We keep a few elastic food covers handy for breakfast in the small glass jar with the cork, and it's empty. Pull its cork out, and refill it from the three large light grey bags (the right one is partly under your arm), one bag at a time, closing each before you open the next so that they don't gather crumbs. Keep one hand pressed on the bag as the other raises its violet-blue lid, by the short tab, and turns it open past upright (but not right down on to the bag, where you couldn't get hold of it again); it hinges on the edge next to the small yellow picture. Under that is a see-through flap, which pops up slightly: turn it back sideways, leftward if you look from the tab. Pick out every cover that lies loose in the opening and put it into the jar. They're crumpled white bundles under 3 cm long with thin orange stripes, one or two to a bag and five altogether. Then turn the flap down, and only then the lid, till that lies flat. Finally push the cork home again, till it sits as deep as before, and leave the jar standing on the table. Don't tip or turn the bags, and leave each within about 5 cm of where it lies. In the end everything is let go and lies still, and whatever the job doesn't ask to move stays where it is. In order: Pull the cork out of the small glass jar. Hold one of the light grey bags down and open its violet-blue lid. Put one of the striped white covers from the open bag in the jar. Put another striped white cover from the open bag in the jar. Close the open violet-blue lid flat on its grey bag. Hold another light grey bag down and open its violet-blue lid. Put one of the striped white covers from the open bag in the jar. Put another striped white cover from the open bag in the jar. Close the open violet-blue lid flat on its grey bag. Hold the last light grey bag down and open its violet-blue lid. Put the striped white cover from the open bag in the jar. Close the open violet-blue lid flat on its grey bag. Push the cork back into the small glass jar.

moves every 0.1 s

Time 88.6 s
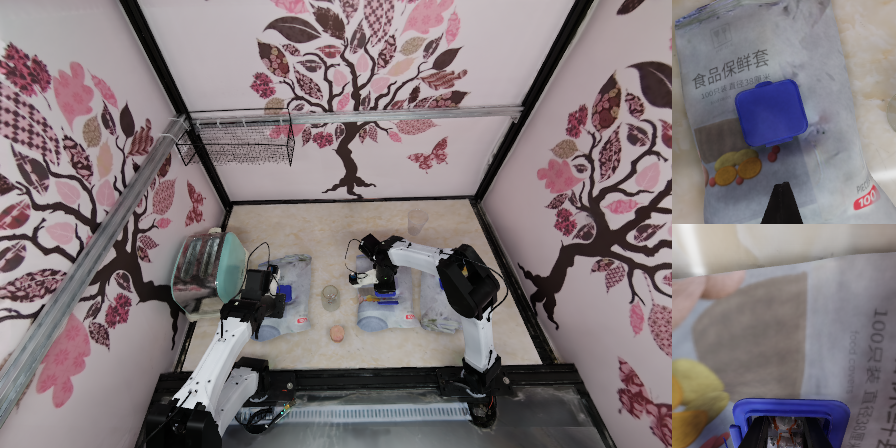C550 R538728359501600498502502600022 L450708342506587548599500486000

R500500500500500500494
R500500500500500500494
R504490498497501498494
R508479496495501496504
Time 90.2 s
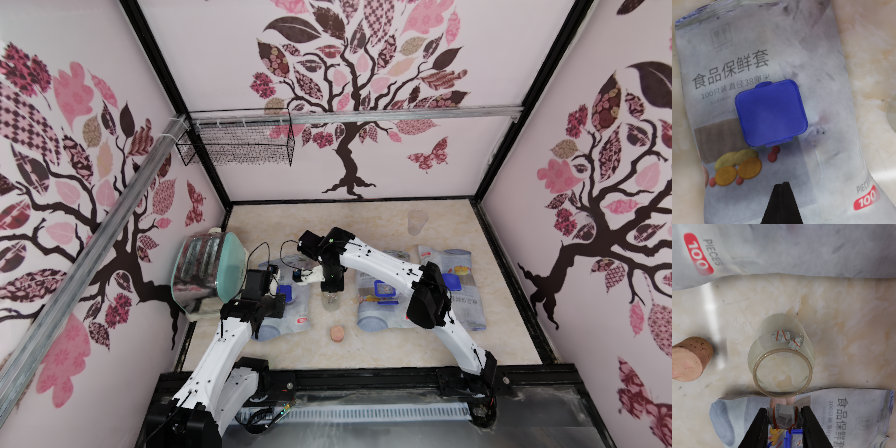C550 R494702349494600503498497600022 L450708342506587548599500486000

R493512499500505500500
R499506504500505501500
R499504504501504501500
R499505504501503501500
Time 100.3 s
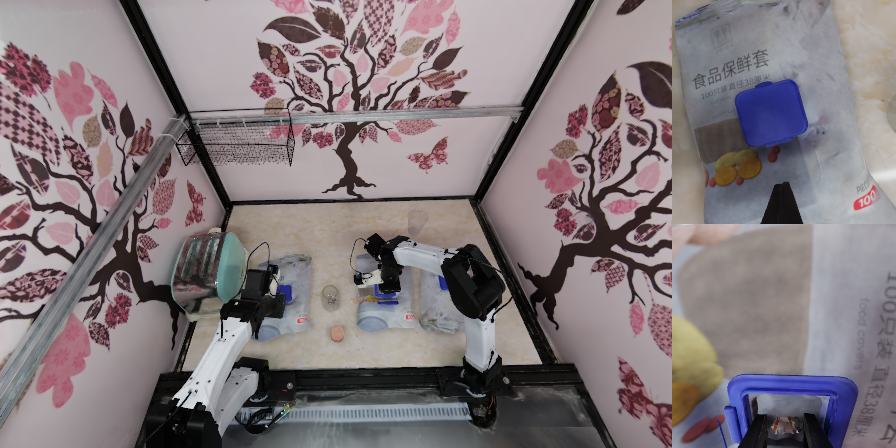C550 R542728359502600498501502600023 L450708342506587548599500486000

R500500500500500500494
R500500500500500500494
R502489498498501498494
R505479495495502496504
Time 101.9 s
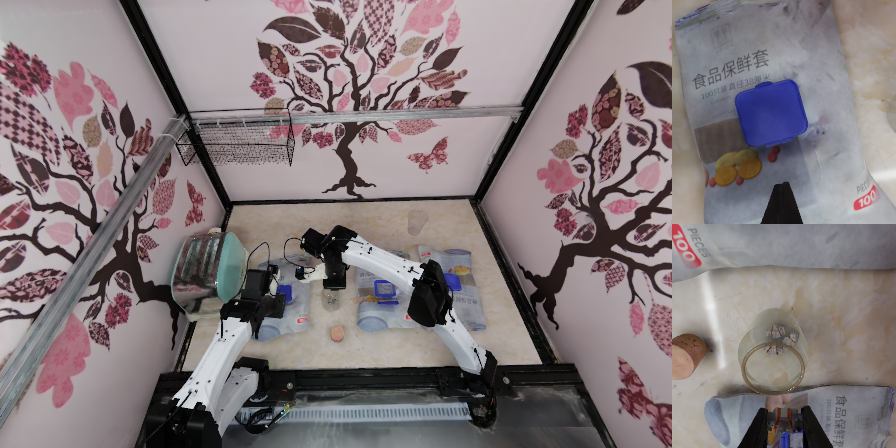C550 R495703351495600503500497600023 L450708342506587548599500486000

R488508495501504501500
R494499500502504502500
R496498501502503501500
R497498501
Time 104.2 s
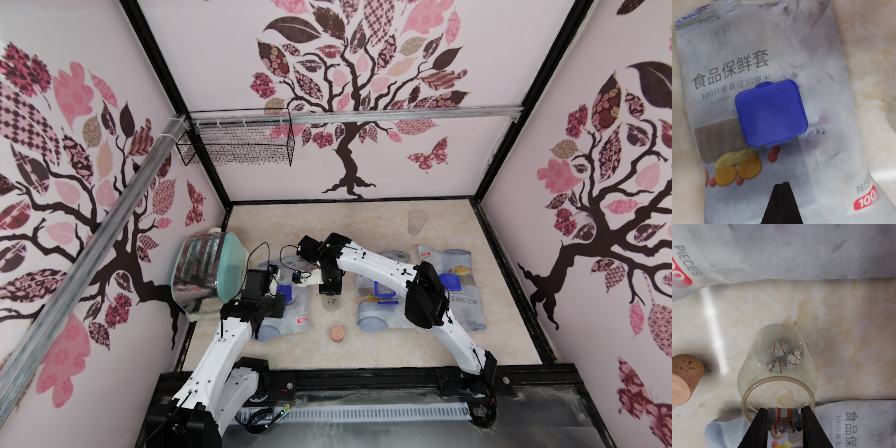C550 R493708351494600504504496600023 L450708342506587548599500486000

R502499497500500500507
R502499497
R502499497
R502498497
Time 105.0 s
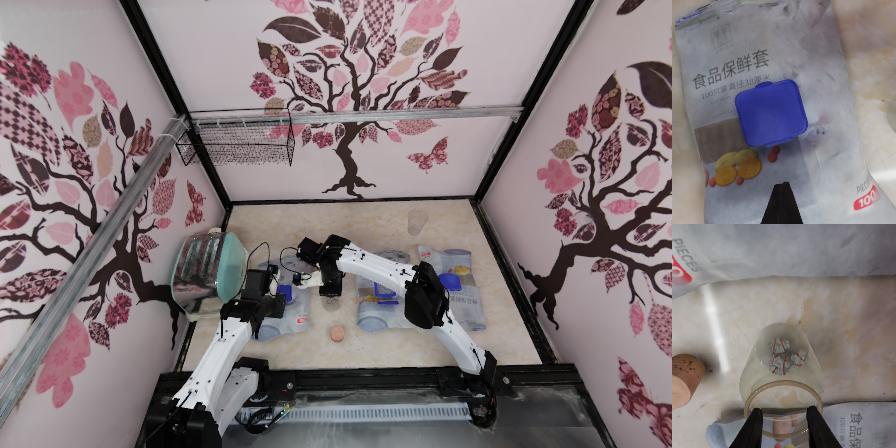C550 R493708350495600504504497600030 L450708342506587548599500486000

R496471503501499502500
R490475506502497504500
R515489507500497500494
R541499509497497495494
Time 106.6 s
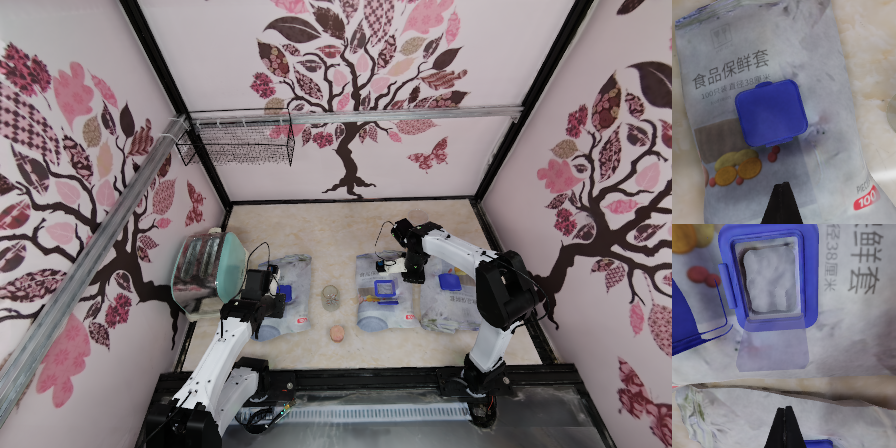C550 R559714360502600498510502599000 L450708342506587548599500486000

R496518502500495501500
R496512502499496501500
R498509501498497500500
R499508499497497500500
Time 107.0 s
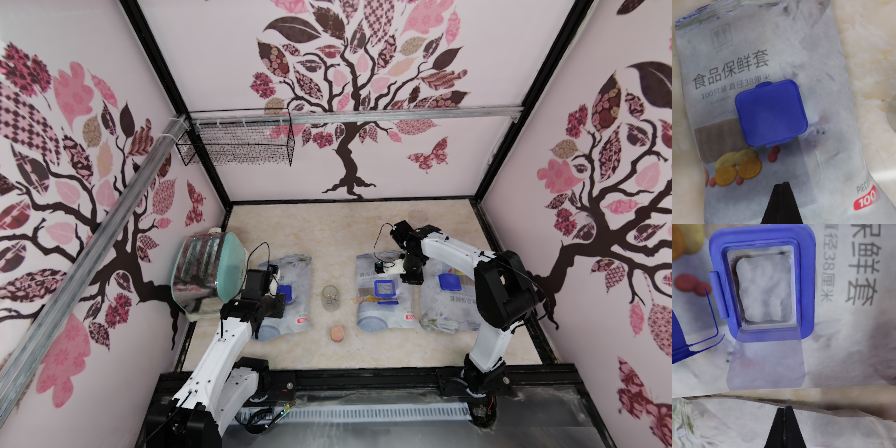C550 R558716361501600501508499600000 L450708342506587548599500486000

R500509498497498499500
R500509497497498499500
R500507497497498499500
R500505497
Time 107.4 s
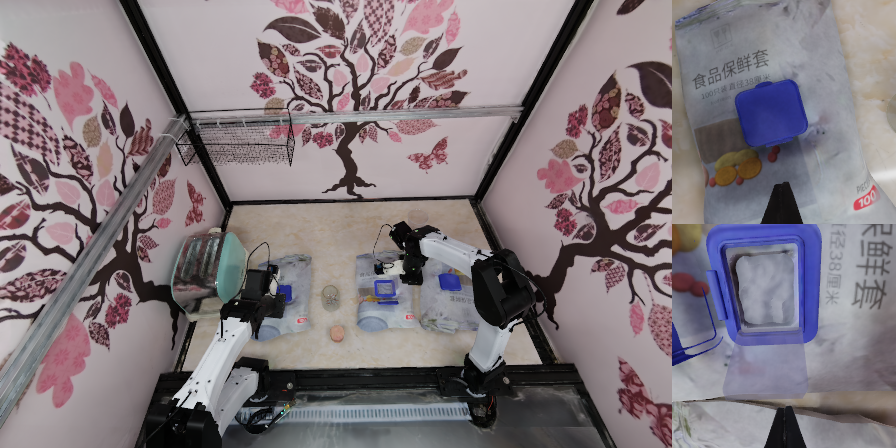C550 R558717361502600499507501600000 L450708342506587548599500486000

R500502498
hold
hold
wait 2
R495501496498501500500
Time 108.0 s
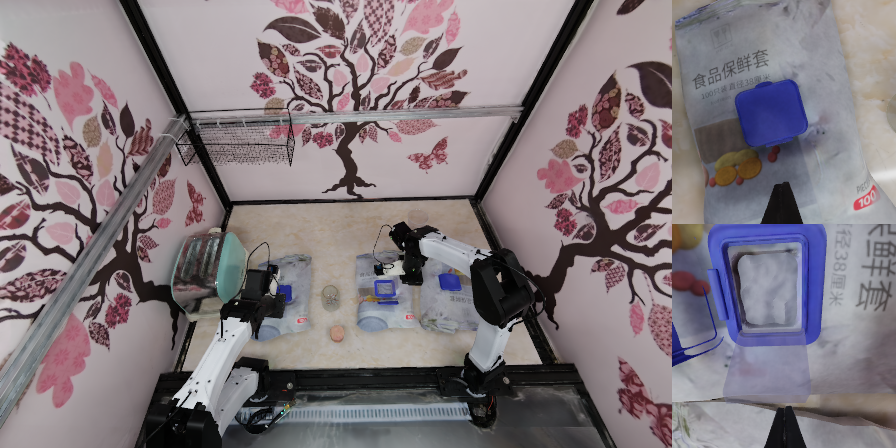C550 R558718361502600499506501600000 L450708342506587548599500486000

R490502495497502499500
R482496497499503500500
R477489503501504501500
R470487508503504502500
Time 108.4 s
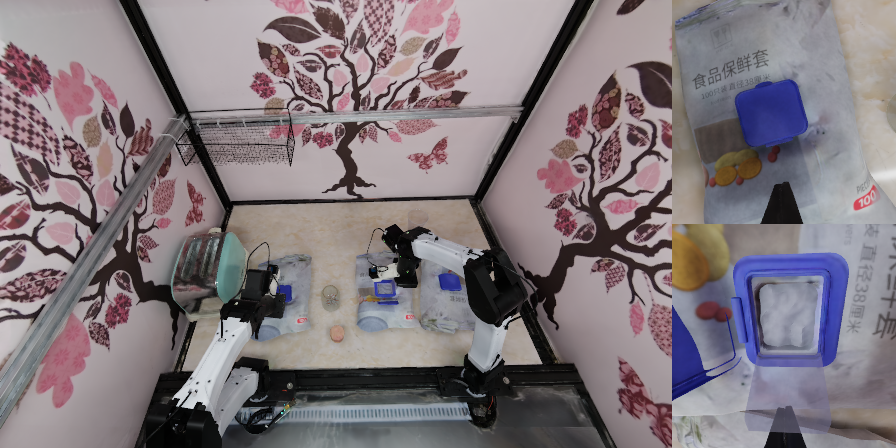C550 R553718359503600496505504600000 L450708342506587548599500486000

R465490510504503502500
R467500507502503502500
R471507505502503502500
R479512504501504501500
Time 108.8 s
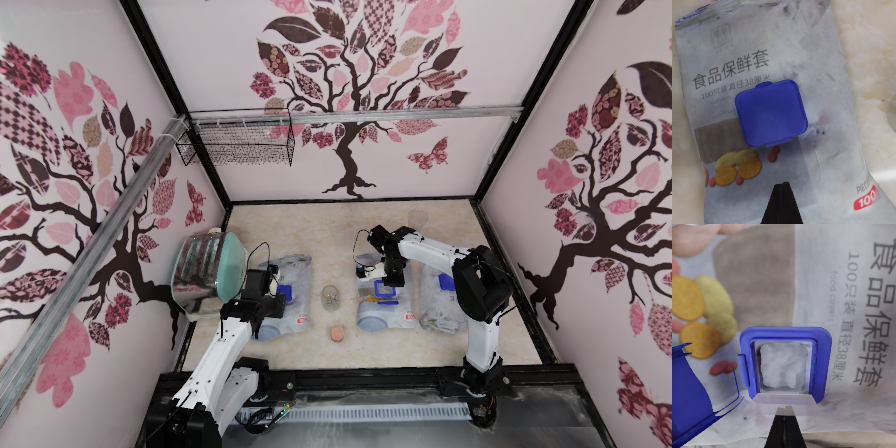C550 R543719359502600497503503600000 L450708342506587548599500486000

R483515505502504501500
R489511504501504500500
R494506501500504499500
R498488497499504499500
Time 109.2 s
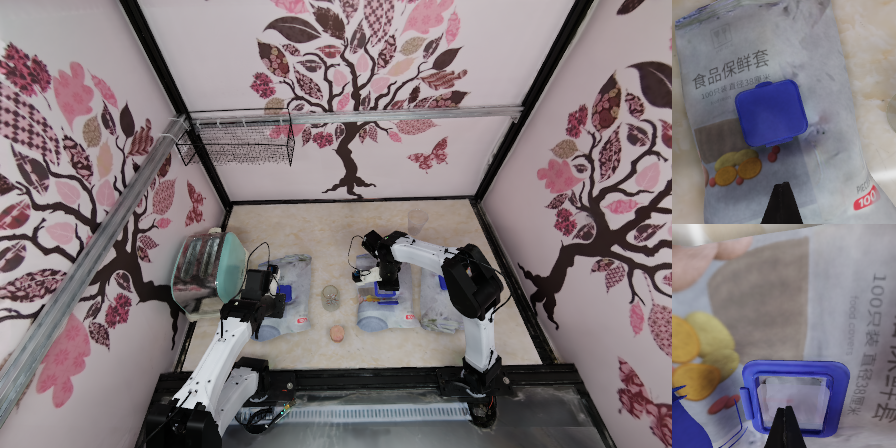C550 R541724358504600494504505600000 L450708342506587548599500486000

R500473494499504499500
R495453492503505502500
R491439492506505505500
R493444473507505505500
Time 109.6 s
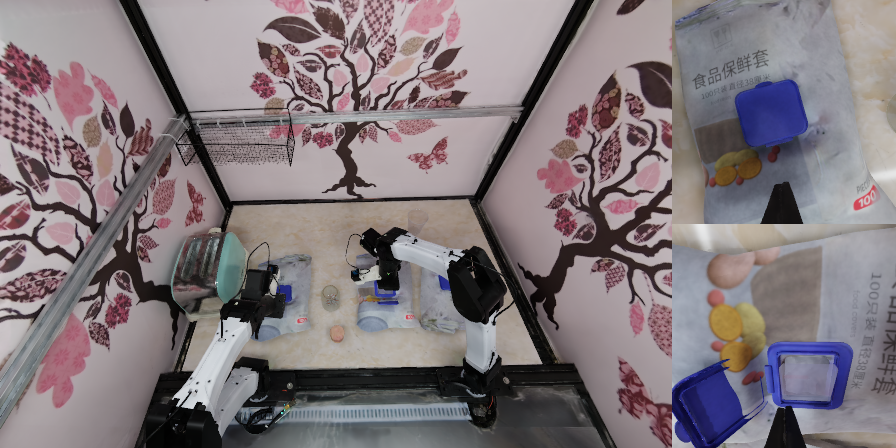C550 R539715355504600495506505600000 L450708342506587548599500486000

R497456456506505505500
R500476444505503504500
R500491443504501504500
R501512464503502503500
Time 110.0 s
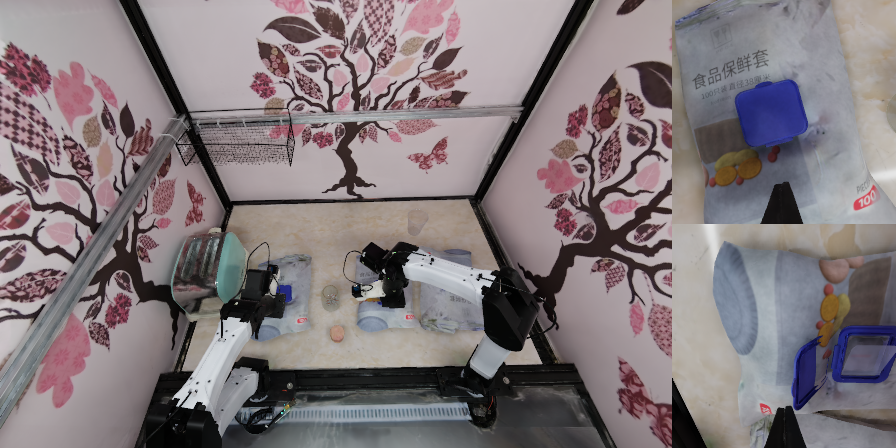C550 R539708338502600498503502600000 L450708342506587548599500486000

R502527483502503502500
R502528503502505501500
R501522514502506502500
R497511517503506503500
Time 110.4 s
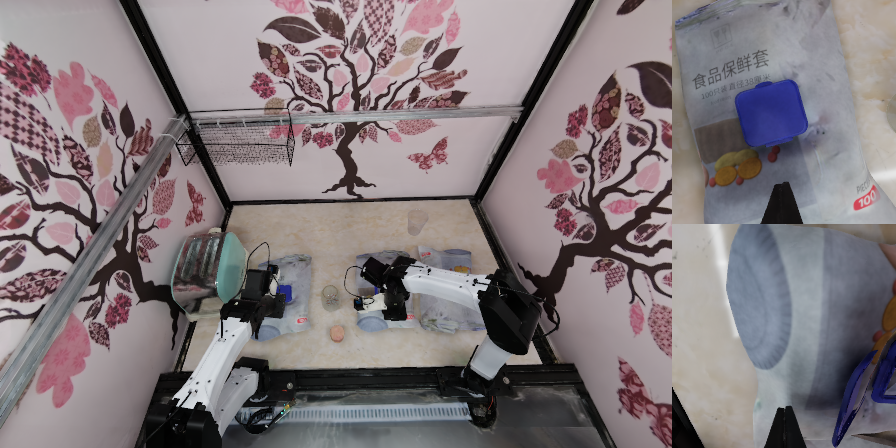C550 R541717333504600496503504600000 L450708342506587548599500486000

R498505514503505503500
R498501509503503502500
R499500506502503502500
R500500505502503501500
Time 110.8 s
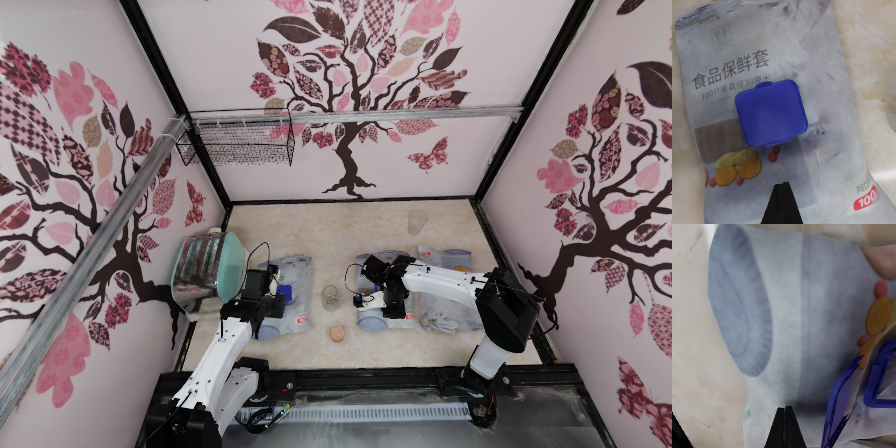C550 R540717334503600497504503600000 L450708342506587548599500486000

R500500505502503501500
R500500504502503501500
R501499504
R501499503
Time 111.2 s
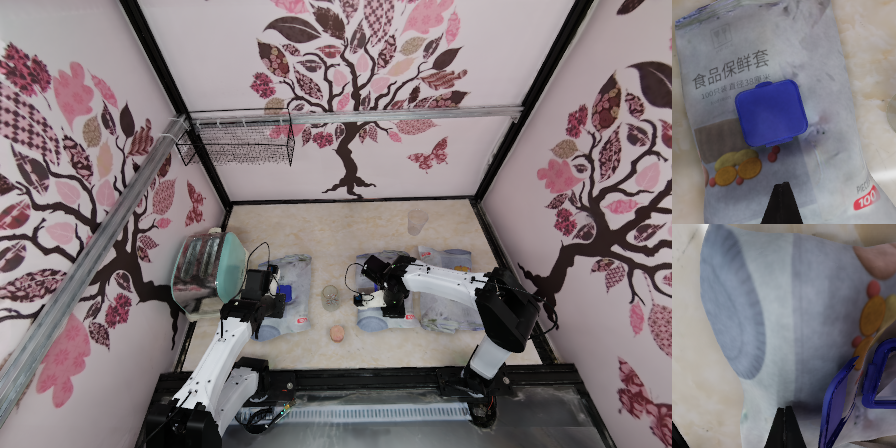C550 R540718335502600498506502600000 L450708342506587548599500486000

R501498502
R500498501
hold
hold
hold
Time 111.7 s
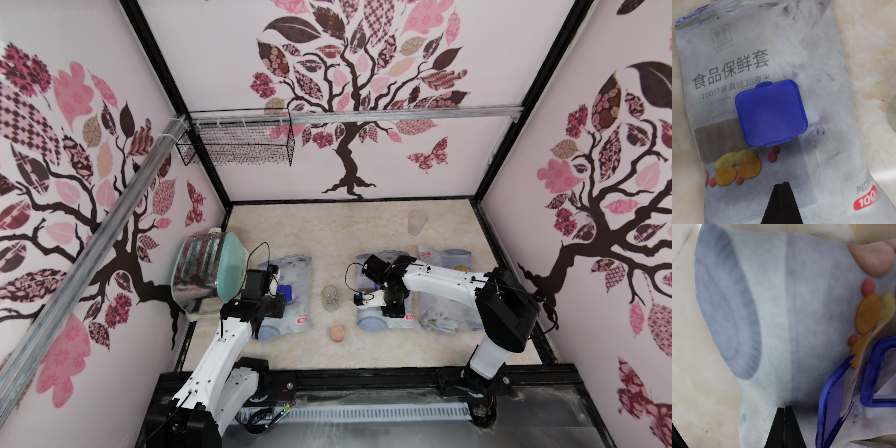C550 R540718335502600498507502600000 L450708342506587548599500486000

hold
hold
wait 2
R502496507499498499500
R504494514498497498500
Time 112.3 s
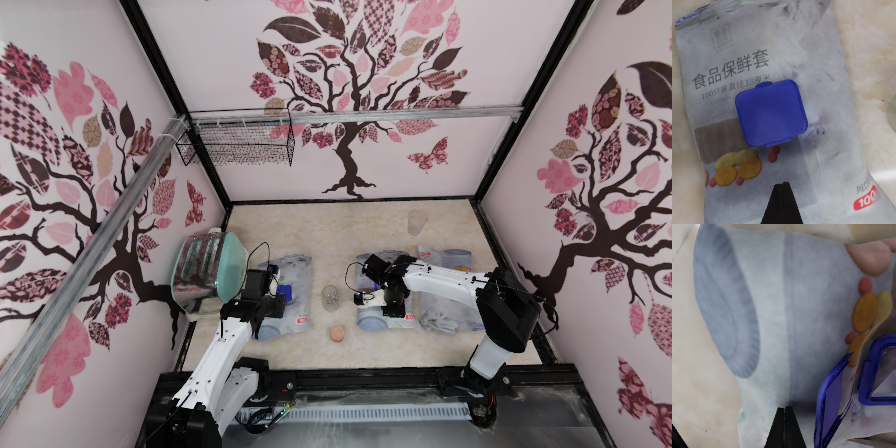C550 R541717336502600499507501600000 L450708342506587548599500486000

R503489527498497499500
R499487537
R498492539499497500500
R498497536499497499500
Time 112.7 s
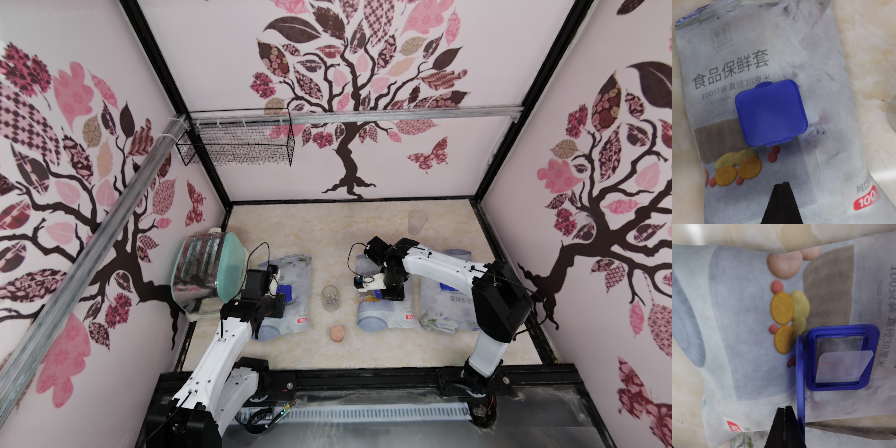C550 R541712348500600500508500600000 L450708342506587548599500486000

R499505532498497499500
R498510531498497499500
R499517529498497499500
R499520527499497499500
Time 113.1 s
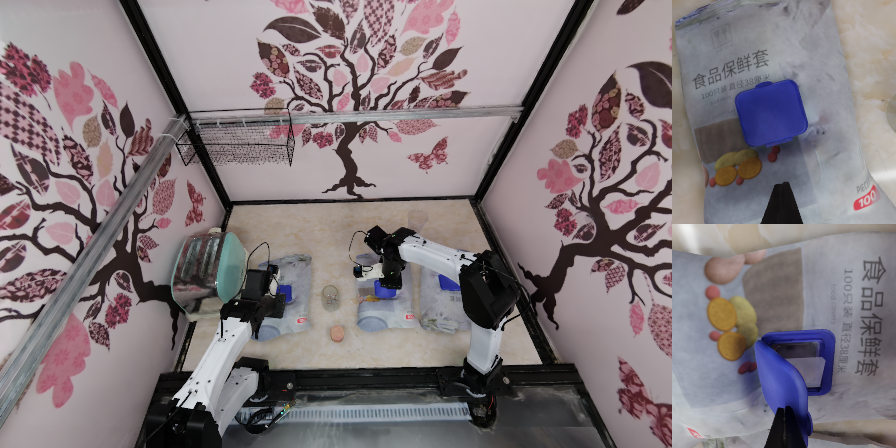C550 R541715357501600500509500600000 L450708342506587548599500486000

R498523522499497499500
R496523520
R496523516
R497521514
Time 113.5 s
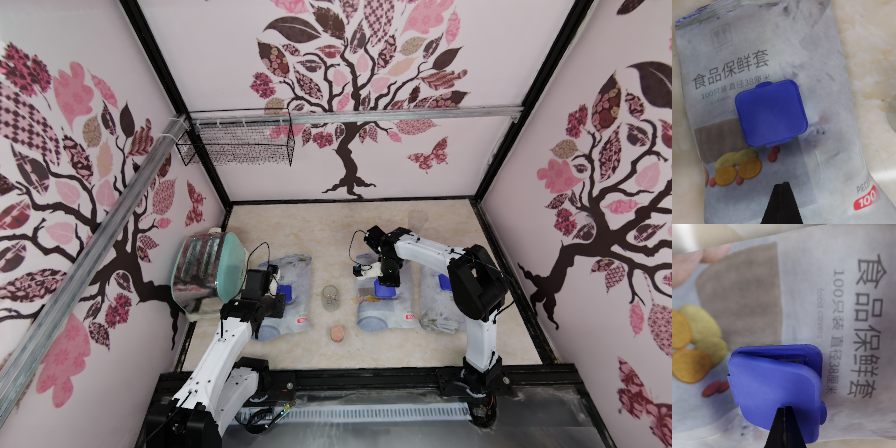C550 R541720361502600499508501600000 L450708342506587548599500486000

R498519510
R499518506499498500500
R500516503
R501515501497499498500
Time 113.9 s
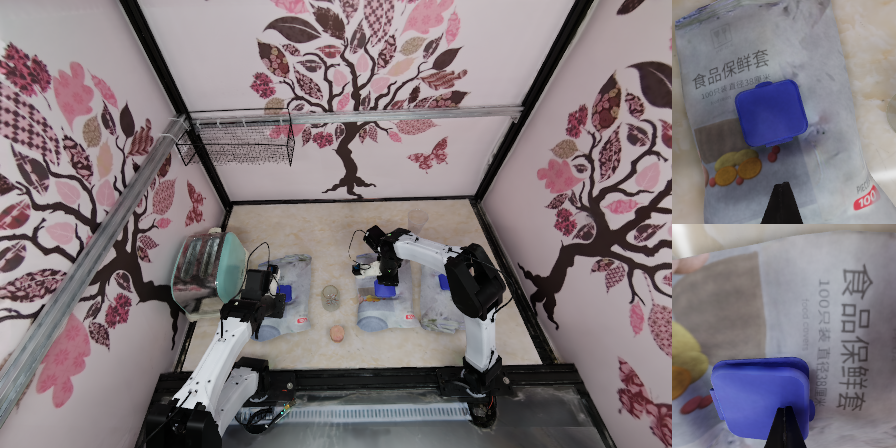C550 R540722363500600501507499600000 L450708342506587548599500486000

R502514500497499498500
R502512499497499498500
R502511500497499499500
R502511500497499499500
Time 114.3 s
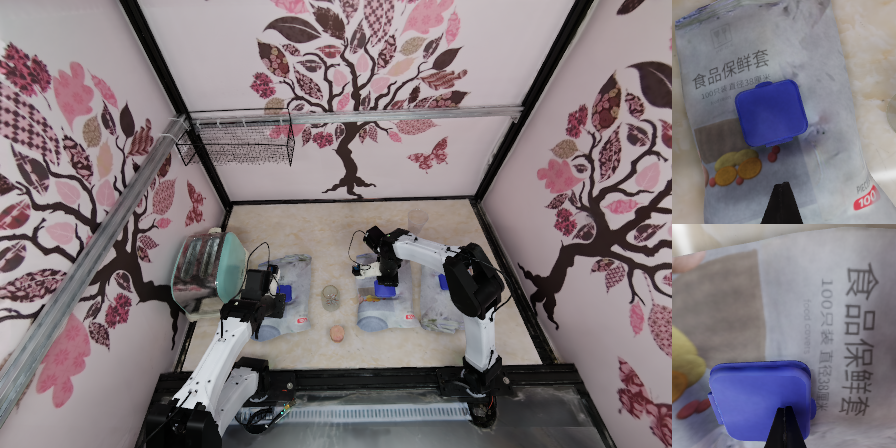C550 R540723363501600500508500600000 L450708342506587548599500486000

R502510500498499499500
R501507500
R501507500
R501507499
R501507499
R501507499
R501507499
R502507499
R502507498
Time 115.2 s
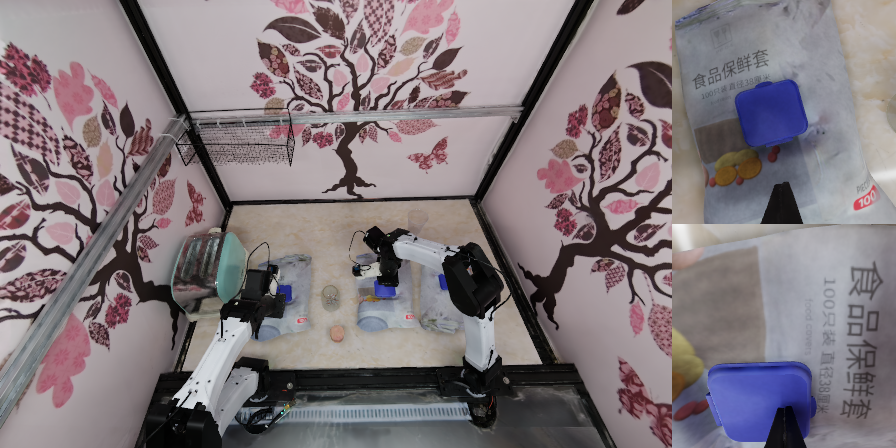C550 R541723363501600500507500600000 L450708342506587548599500486000

R501507498
R502507498
R504497495496500498500
R506486492495500497500
R503477497497500498500
R500468500500500500500
R497471502
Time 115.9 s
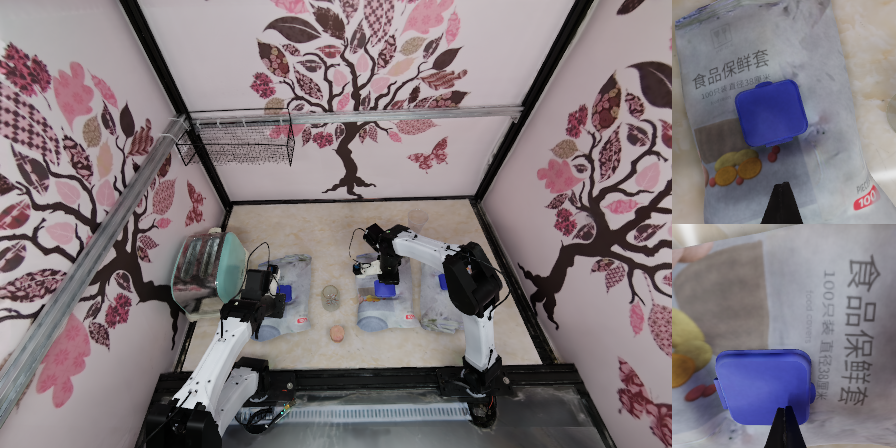C550 R541721363503600497507503600000 L450708342506587548599500486000

R498477501
R500482498
R499483499
R498483501
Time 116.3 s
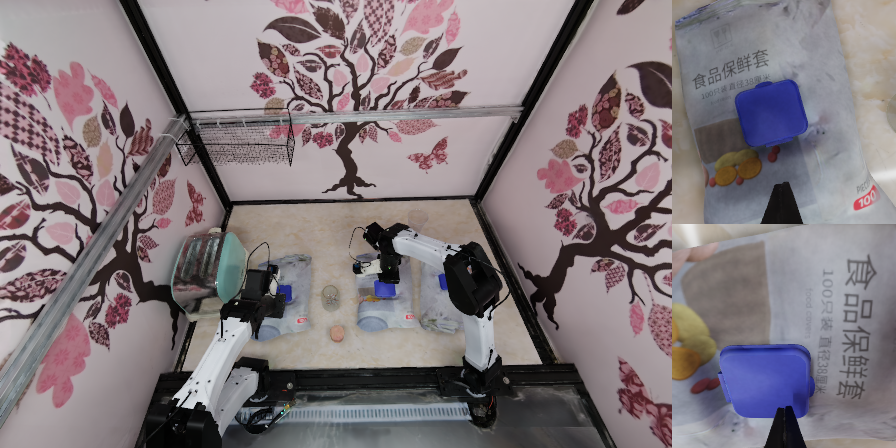C550 R541720363503600496507504600000 L450708342506587548599500486000

R498483501
R498484501
R498486501
R502490503503512502536
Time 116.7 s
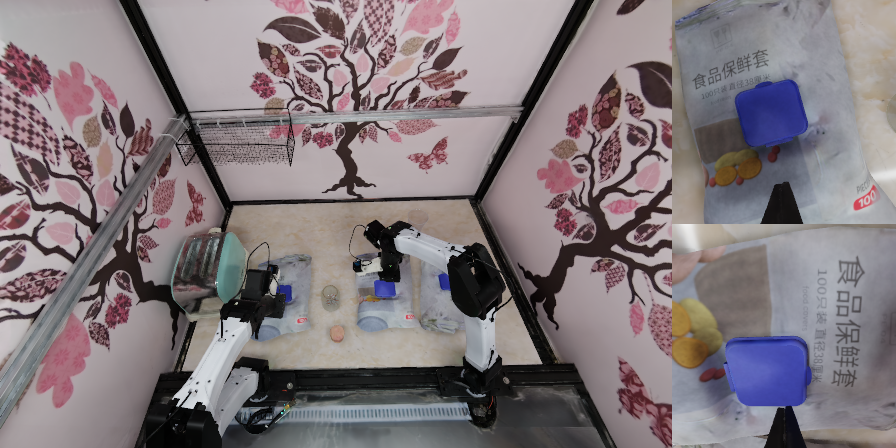C550 R541716363502600498507502600007 L450708342506587548599500486000

R506495504504524501536
R515498502504537501522
R524501500505545501500
R529503497505549501500
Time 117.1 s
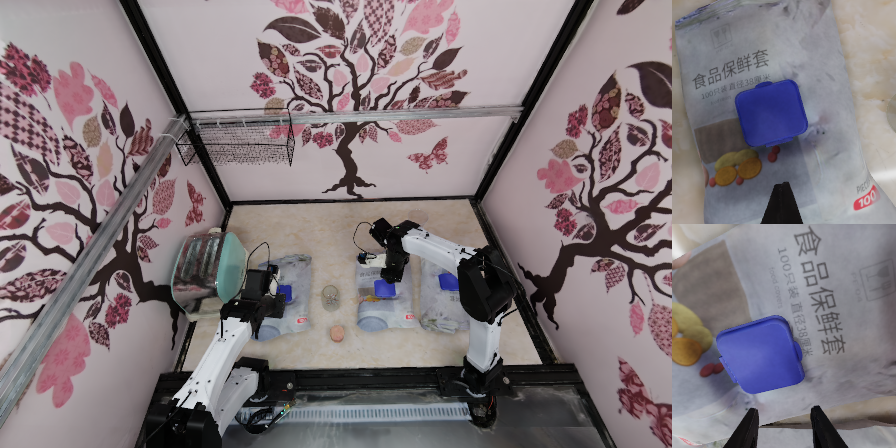C550 R546713363501600502537498593035 L450708342506587548599500486000

R528503499505551502500
R526503500506552503500 L514494501498497498500
R526503501506552504500 L527488501497494495500
R527503501506552504500 L552475506498498492500
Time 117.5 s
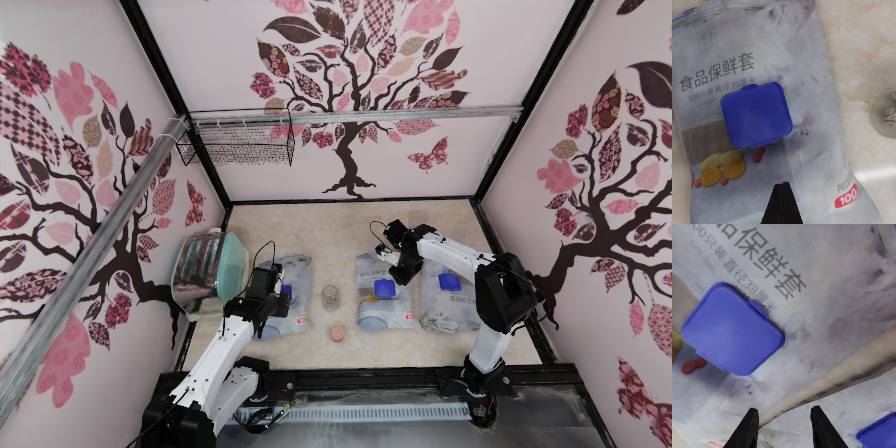C550 R555712361501600505576496565035 L456706342510587548599497485000

R526503502507552505500 L566467511498499491500
R526504502507552505500 L575464513499500489500
R526505501507552506500 L578465515500500489500
R527505502507552507500 L577476512499500489500
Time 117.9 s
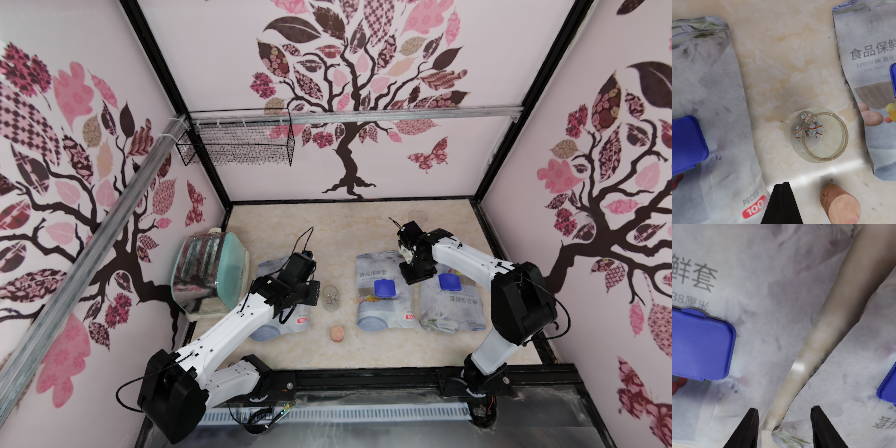C550 R563711360500599511598497522035 L482696346522587544596487477000

R527505503507552507500 L580482512499500489500
R527506503507551508500 L581491512499500490500
R526507503507551508500 L584495513499501490500
R527508503507551509500 L585495514500501489500
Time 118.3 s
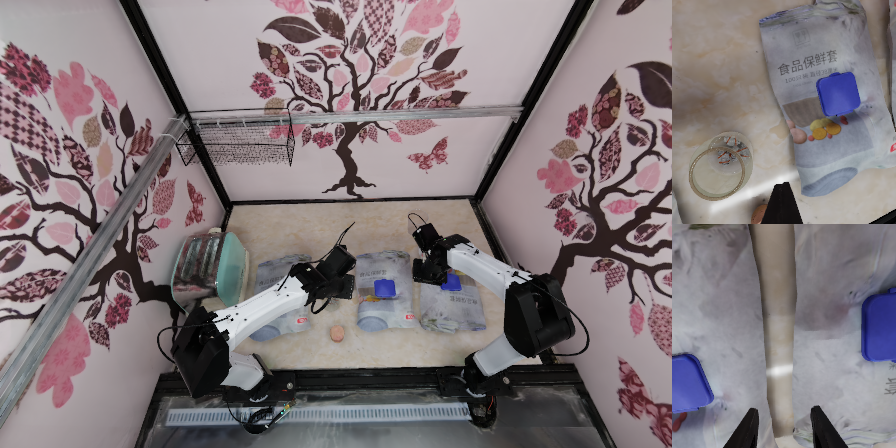C550 R571711359500599515598503480035 L505694348530587540594480472000

R527507503507551510500 L586494515500502488500
R527508503508551510500 L589493515501502487500
R526508503508550511500 L592492514501503486500
R526508503507550512500 L593498513501504485500
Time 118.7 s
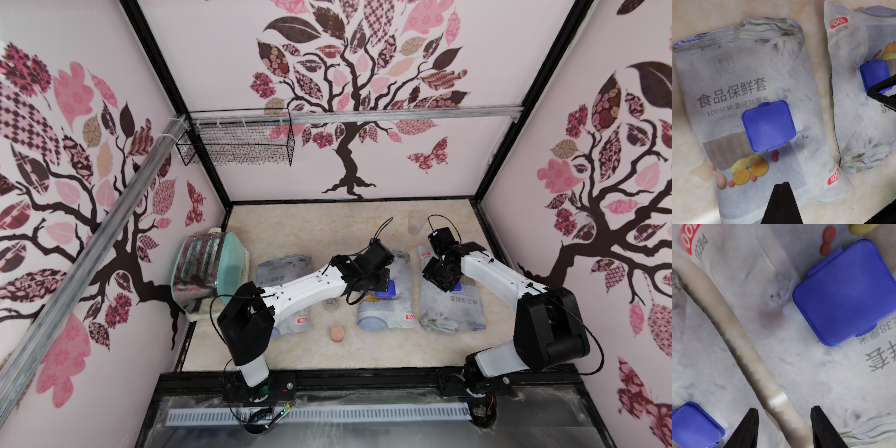C550 R581711358500598522572515433035 L536694353542582538590469468000

R526508503507549513500 L592504512501505485500
R526509503507549513500 L585520510500505486500
R525509501507548514500 L581532508500505487500
R524509501507544514500 L576542506499505489500
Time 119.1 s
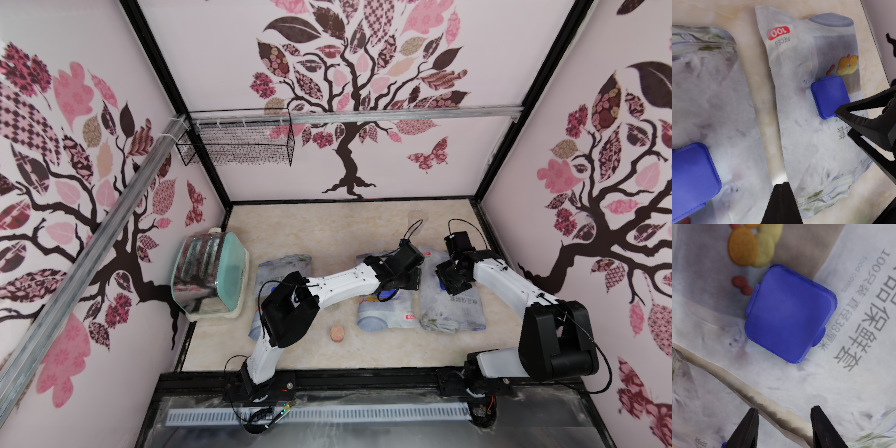C550 R590712357501596527532525409035 L562703356553578535584459464000

R524509500506541513500 L574546506499505490500
R519509500505532510500 L565536505500505490500
R514509501504524508500 L555526504501504490500
R507508502503515505500 L535516502501502492500
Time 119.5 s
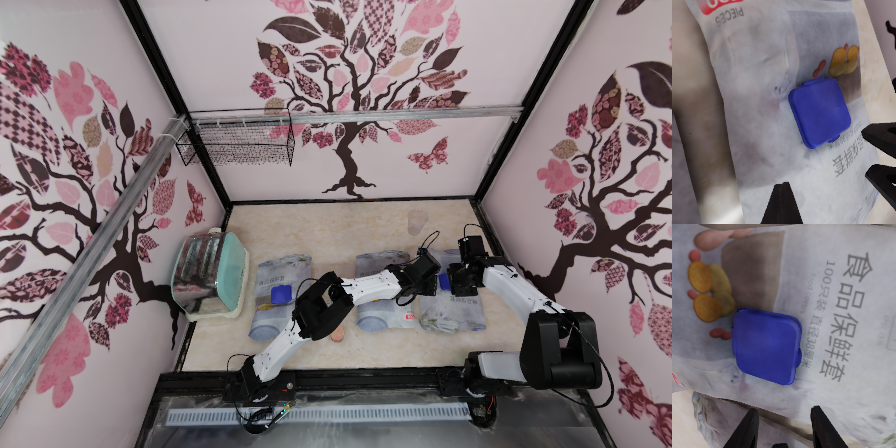C550 R596713356502595530500530405035 L579717358559575531580454461000

R503507502502509503500 L522511500501501494500
R501507502501505502500 L512510498501501496500
R501507502501503501500 L509512497
R501507501501503501500 L507517496
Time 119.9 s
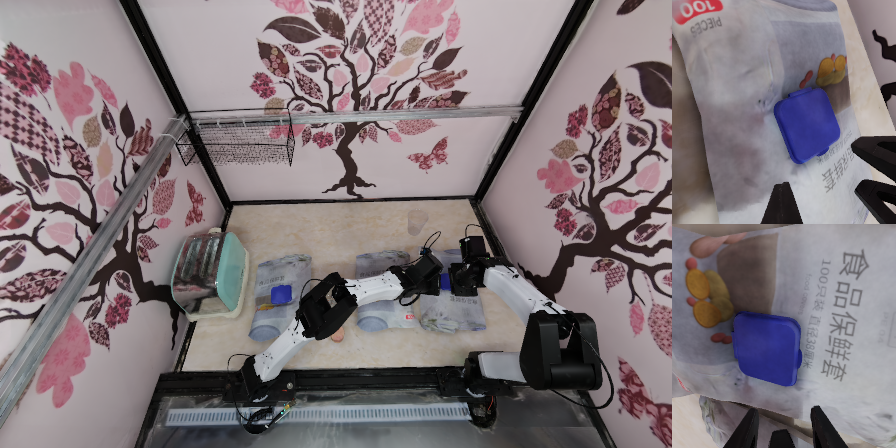C550 R596713356501595531496531405035 L582717359562572533578451460000

R501507501 L505522495
R501507501 L503525494
R501504501 L502525494
R501503501 L501523493
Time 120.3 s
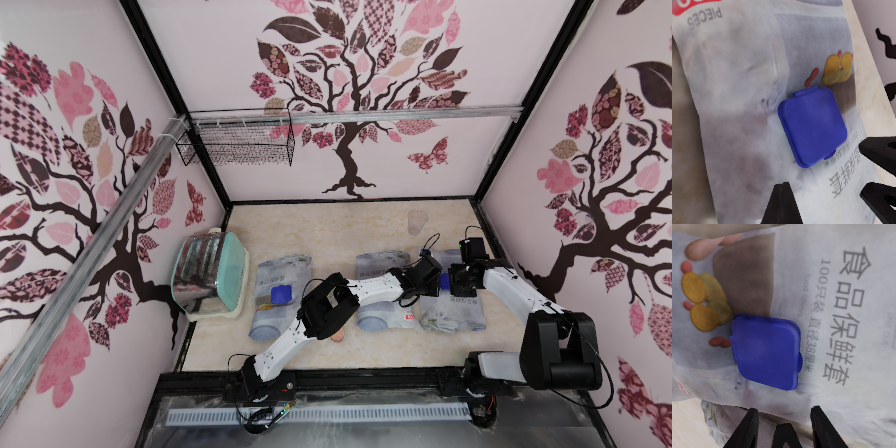C550 R596714357501595532494532406035 L582720360562571533577451460000

R501502500 L501522493499501502500
R500502499 L501519493
R500502499 L502517494
R500502499 L502515494
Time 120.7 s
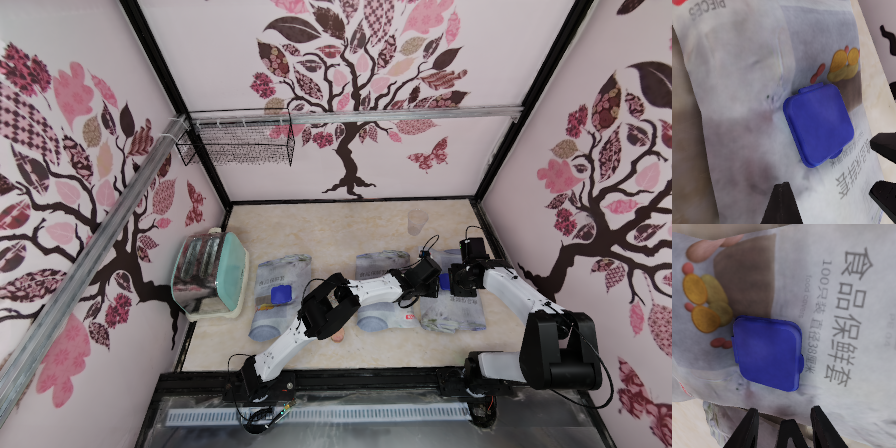C550 R596714357502595533493533406035 L582721359562571533577451460000

R500502499 L502515494
L502515493
L502515494
L501514494
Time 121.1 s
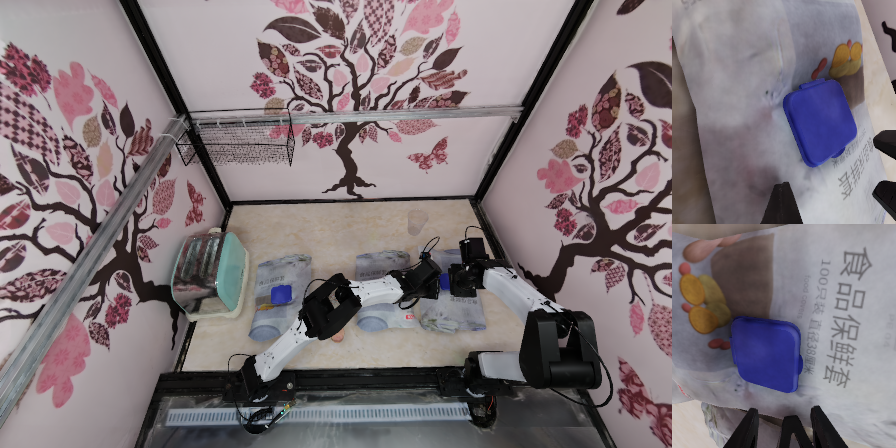C550 R596715357501595532493532406035 L583723359562571532577451460000

L500510496
L499507498
L498507498
L497507498
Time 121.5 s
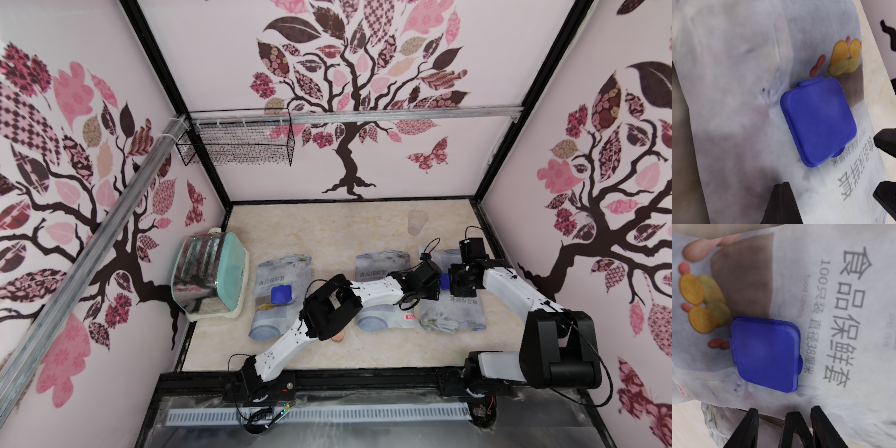C550 R596715357501595532493532406035 L583723358563571532577451459000

L497507498
L497507498
L497507498
L497507498
L497506498
L497506498
L497506498
R505507503501500499500 L497506498
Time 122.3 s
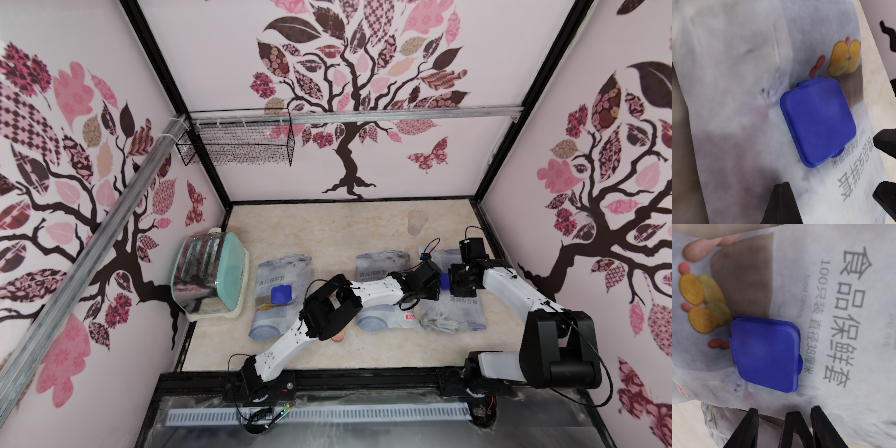C550 R596715357502595532493532406035 L583723358563571532577450459000

R511514507 L497506498
R510518506 L497506498
R506516507 L497506499
R501509507503497500500 L497506498
